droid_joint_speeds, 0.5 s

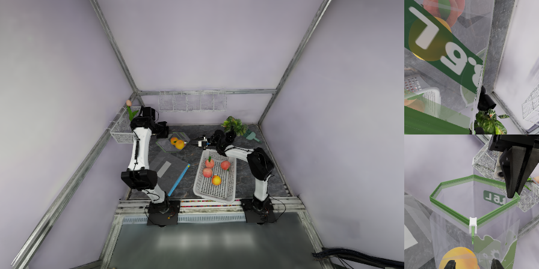R joints 37 113 73 41 -55 -39, 335 117 259, -1 100 1, 76 0 65, 31. L joints 5 96 114 -79 27 -84, 379 260 318, 45 -43 -78, 86 -2 51, 1. Camera -115 66 884, 64 -2 -77, -2 -100 0

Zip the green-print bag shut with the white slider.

[0.05, 0.06, 0.09, -0.04, 0.05, -0.01, 0.67, 0.00, 0.00, 0.00, 0.00, 0.00, 0.00, 1.00]
